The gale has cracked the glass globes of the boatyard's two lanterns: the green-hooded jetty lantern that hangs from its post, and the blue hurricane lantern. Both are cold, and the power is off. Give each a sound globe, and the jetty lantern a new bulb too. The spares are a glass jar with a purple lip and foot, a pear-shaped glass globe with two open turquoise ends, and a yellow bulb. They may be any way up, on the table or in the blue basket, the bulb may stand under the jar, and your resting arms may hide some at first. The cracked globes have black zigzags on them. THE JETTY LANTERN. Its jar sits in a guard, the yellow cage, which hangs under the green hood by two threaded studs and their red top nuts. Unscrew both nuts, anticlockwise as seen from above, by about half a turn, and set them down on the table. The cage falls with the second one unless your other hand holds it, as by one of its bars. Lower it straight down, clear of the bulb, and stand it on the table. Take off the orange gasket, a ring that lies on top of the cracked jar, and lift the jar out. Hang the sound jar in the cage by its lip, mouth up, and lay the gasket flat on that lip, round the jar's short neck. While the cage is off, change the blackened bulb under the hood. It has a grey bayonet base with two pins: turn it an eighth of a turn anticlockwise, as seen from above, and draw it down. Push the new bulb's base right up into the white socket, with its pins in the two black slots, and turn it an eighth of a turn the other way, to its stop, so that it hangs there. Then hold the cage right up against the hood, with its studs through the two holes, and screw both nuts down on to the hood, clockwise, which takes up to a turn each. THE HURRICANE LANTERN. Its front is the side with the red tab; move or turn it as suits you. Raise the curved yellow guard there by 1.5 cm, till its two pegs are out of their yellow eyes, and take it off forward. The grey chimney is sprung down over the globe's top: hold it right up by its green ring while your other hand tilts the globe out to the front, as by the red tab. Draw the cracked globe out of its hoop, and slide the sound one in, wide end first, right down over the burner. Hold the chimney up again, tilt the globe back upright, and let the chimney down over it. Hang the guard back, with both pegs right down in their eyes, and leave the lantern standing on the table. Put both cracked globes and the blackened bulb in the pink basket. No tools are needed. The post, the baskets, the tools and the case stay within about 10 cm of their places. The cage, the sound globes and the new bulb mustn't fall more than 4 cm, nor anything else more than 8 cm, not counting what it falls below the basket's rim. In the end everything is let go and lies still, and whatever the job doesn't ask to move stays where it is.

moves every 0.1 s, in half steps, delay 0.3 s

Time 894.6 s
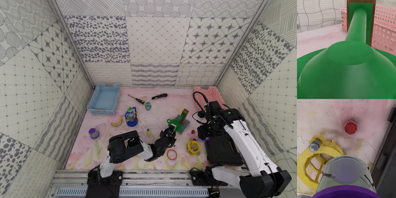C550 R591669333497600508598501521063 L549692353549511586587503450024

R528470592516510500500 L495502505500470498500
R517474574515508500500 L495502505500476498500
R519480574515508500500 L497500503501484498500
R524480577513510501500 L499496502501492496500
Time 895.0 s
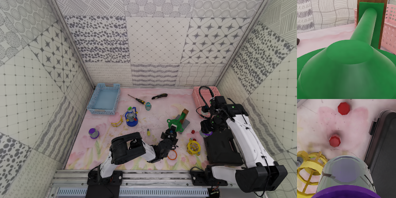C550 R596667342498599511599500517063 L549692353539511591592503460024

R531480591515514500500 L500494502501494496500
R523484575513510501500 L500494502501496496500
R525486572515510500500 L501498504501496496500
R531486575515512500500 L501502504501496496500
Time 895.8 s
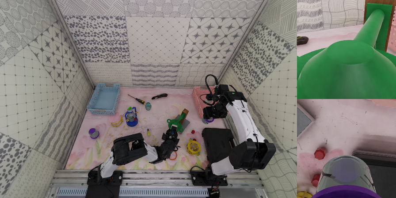C550 R605666362500599517600499505063 L549692353535510593594502465024

R552496584514516498500 L499518502
R542496568514514498500 L499516502
R543500565514512498500 L499520502
R547502564514512498500 L499526502499496504500
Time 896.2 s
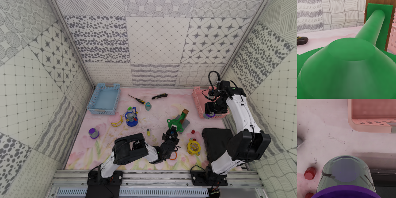C550 R611667371501598519600499499063 L549693353535509593594500465024

R560504575516514498500 L499530502
R547504564514512498500 L500518502
R547506562514510498500 L500508502
R550504566516510498500
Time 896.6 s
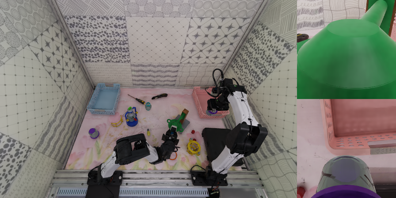C550 R619670379503598521600498492063 L548696353534511593594502466024

R561506579517512496500
R550504566516510496500
R547518556512508499500
R549528547508508500500
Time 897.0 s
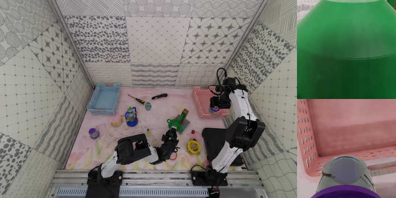C550 R627674386505597523599498486063 L548698353534511594594503466024

R554532548508508500500
R546548544500506502500
R530552536497502503500
R516542529497500503500
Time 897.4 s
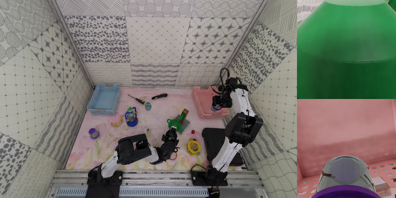C550 R635680391506597523598498481063 L548697353533510594594502467024

R509536529499498502500
R510526531500498502500
R510520532
R507518529
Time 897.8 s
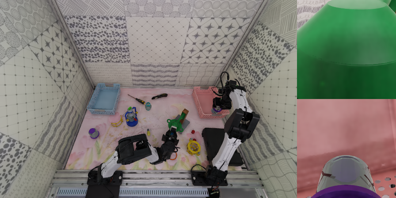C550 R638690393505599516598499480063 L548697353533510594594501467024

R506516525502500501500
R505512521
R502514516
R501512510502500501500
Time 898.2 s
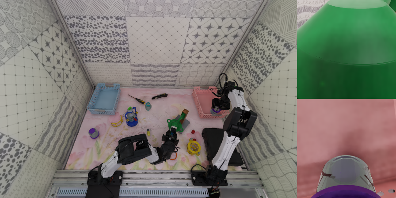C550 R639694395504599515598499481063 L548697353533510594594502467024

R500516506
R499514504500500502500
R499512504
R500506506
